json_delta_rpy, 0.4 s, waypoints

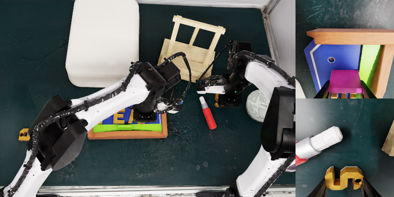R 343 -327 19, 0 0 -100, 98 -18 0, 53. L 276 -44 54, 0 0 -100, -100 -1 0, 47. Camera -5 5 860, 38 -7 -92, -3 -100 7

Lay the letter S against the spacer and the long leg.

{"right": {"position": {"x": -2.3, "y": -0.8, "z": 22.0}, "rotation": {"roll": -0.5, "pitch": -3.5, "yaw": 0.0}, "grip": 0.13}, "left": {"position": {"x": -0.2, "y": 0.3, "z": 3.1}, "rotation": {"roll": -0.3, "pitch": -0.2, "yaw": 0.0}, "grip": 0.66}}
